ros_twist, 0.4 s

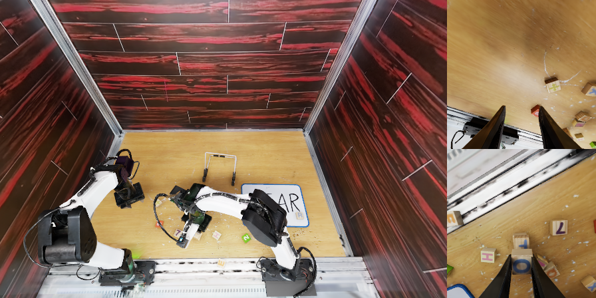R 138 50 67, -22 11 -97, 44 90 0, 28. L 247 316 88, -1 1 -100, 48 -88 -2, 47. Camera -102 -57 908, 61 -1 -79, -1 -100 0

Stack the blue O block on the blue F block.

right_twist: {linear: {x: -0.005, y: 0.008, z: -0.031}, angular: {x: -0.01, y: 0.02, z: 0.07}}
right_gripper: {position: 0.014}
left_twist: {linear: {x: 0.000, y: 0.000, z: 0.000}, angular: {x: 0.00, y: 0.00, z: 0.00}}
left_gripper: {position: 0.048}
